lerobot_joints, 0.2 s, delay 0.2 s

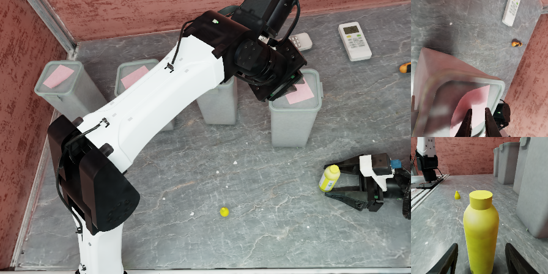R joints 0 120 22 61 -84 -36, 248 -140 36, 8 99 -8, 100 -8 -1, 56. L joints -38 120 116 -53 15 -69, 389 -61 195, 26 -54 -80, 35 -72 60, 13. Camera 8 4 697, 46 18 -87, 8 -98 -16
{"right_j1.pos": -0.3, "right_j2.pos": 119.6, "right_j3.pos": 21.6, "right_j4.pos": 61.3, "right_j5.pos": -84.3, "right_j6.pos": -35.9, "right_grip.pos": 61, "left_j1.pos": -38.1, "left_j2.pos": 119.7, "left_j3.pos": 116.4, "left_j4.pos": -52.7, "left_j5.pos": 15.4, "left_j6.pos": -69.0, "left_grip.pos": 14}

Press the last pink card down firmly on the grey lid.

{"right_j1.pos": -0.3, "right_j2.pos": 119.6, "right_j3.pos": 21.6, "right_j4.pos": 61.3, "right_j5.pos": -84.3, "right_j6.pos": -35.9, "right_grip.pos": 61, "left_j1.pos": -38.1, "left_j2.pos": 115.5, "left_j3.pos": 117.9, "left_j4.pos": -55.4, "left_j5.pos": 15.2, "left_j6.pos": -68.8, "left_grip.pos": 14}
